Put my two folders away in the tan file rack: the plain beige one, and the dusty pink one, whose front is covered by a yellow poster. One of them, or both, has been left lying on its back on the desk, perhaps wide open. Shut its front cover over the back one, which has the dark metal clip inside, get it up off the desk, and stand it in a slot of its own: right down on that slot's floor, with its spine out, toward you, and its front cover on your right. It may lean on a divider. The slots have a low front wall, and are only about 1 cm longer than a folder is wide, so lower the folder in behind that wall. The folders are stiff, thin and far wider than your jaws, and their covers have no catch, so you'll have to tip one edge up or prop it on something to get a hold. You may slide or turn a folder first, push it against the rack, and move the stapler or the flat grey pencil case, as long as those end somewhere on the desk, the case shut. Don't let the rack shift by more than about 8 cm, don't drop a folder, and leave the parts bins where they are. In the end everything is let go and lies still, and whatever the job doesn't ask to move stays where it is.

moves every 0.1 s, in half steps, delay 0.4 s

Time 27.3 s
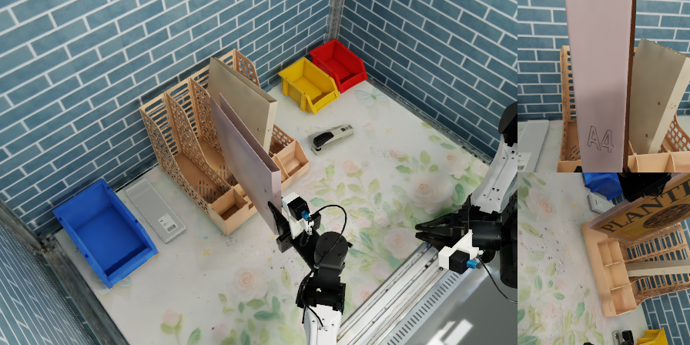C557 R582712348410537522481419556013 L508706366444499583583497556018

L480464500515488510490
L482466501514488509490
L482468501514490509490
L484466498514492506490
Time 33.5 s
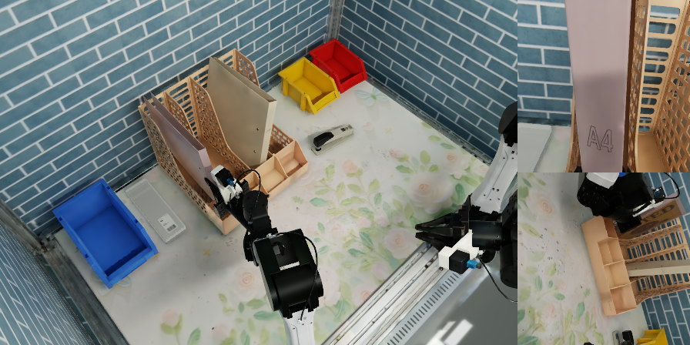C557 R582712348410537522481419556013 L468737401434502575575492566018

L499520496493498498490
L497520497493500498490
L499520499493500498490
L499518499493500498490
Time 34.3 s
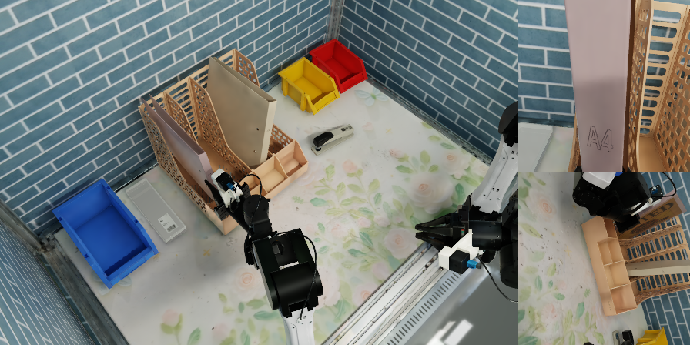C557 R582712348410537522481419556013 L468737399434500575575490566018

L499518499493500498490
L500518500493500498490
L500516500493500498490
L500516500493500498490
L500516500493500498490
L500516500493500498490
L500506500497500500523
L500496500501500499523
L501492499503500500519
L508456500515500505500
L521430488522500506500
L535424470525498506500
L551410454527498508500
L558386456531500509500
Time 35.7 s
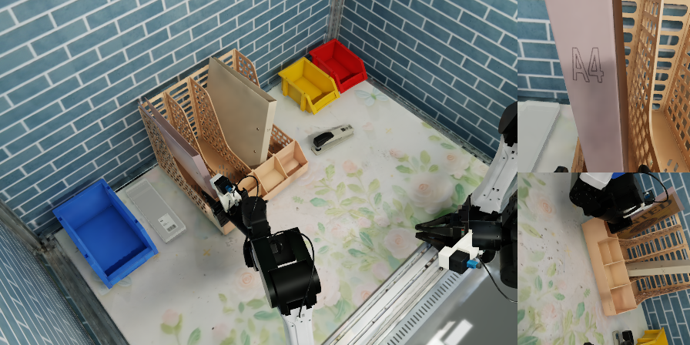C557 R582712348410537522481419556013 L468746398433510574574495567039

L553374463537500509500
L552354464537502509500
L555344462535502508500
L542360474535502508500
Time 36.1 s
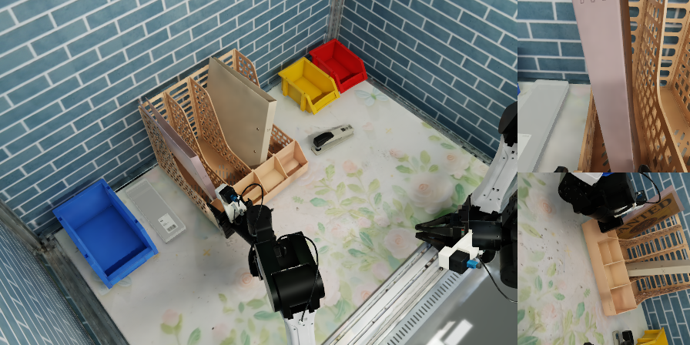C557 R582712348410537522481419556013 L472750391433516572573499568039

L524386491534500506500
L508428500525500503500
L507440502523500503500
L508436503525500503500
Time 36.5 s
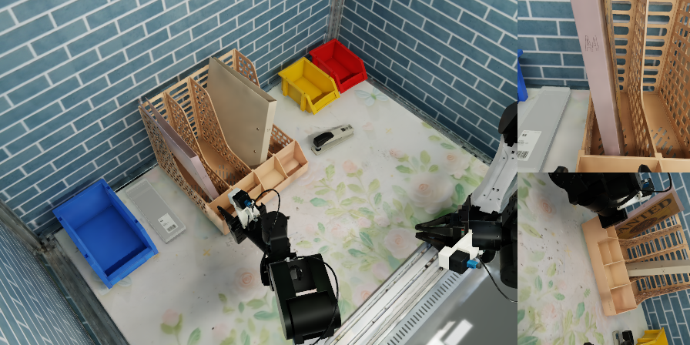C557 R582712348410537522481419556013 L480739384434511574574497567039

L508432503527500505500
L507432504527502505500
L506436503525502503500
L503444503521500502500
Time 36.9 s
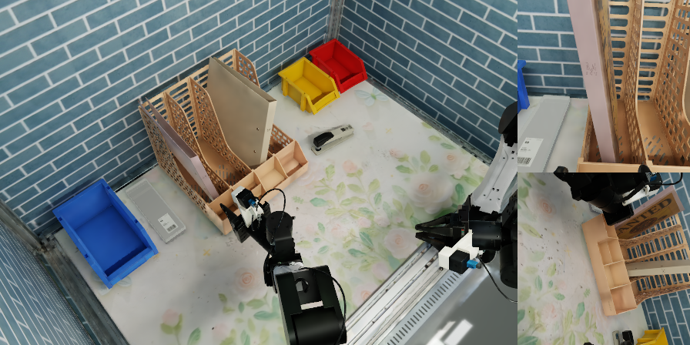C557 R582712348410537522481419556013 L481735383433510574574497567039

L504462504516500502500
L501480504508500500500
L498492504
hold
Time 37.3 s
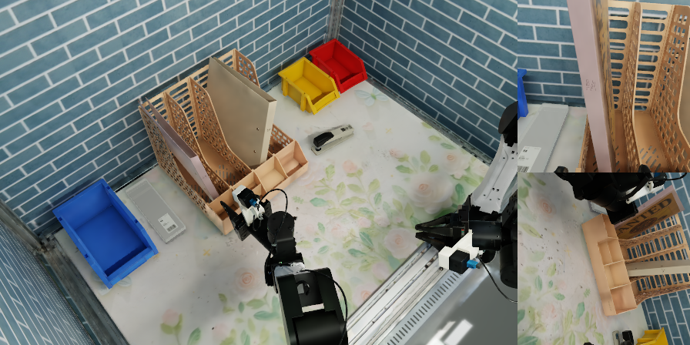C557 R582712348410537522481419556013 L482731383433505574574494567039

hold
L499504501
L499506501
L500506500
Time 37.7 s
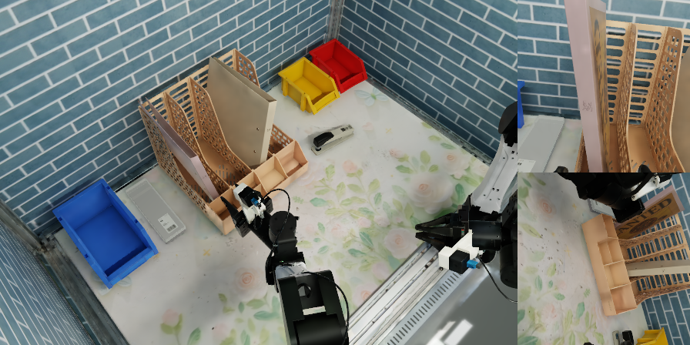C557 R582712348410537522481419556013 L482727383433500575574491566039

L500506500
L500508500
L500508500
L500506500
L500508500
L500506500
L500506500
L500506500
L500504500
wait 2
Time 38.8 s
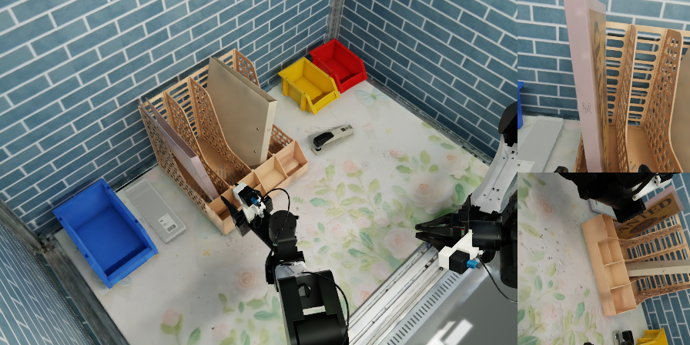C557 R582712348410537522481419556013 L482726383433500575574490566039

hold
hold
hold
hold
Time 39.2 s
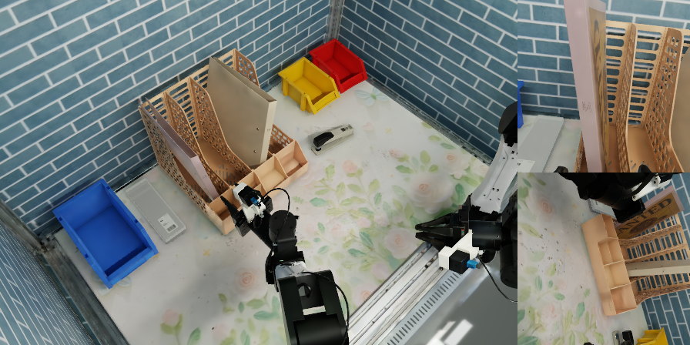C557 R582712348410537522481419556013 L482727383433500574574490566039

done
